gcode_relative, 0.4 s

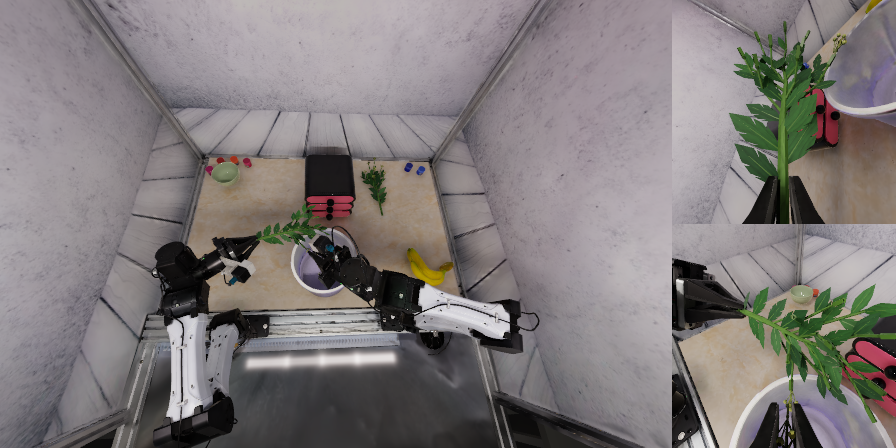R 177 33 316, 59 71 -39, 76 -65 -3, 8. L 225 205 285, 58 -80 -15, -48 -18 -86, 7. Camera 3 18 900, 40 -8 -91, -5 -100 6

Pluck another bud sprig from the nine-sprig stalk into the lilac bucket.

T1 G91 G1 X-1.6 Y-3.3 Z-9.3 A2.0 B1.3 C-0.3 S41.2
T2 G91 G1 X0.4 Y0.6 Z-0.8 A0.0 B0.0 C0.0 S0.0
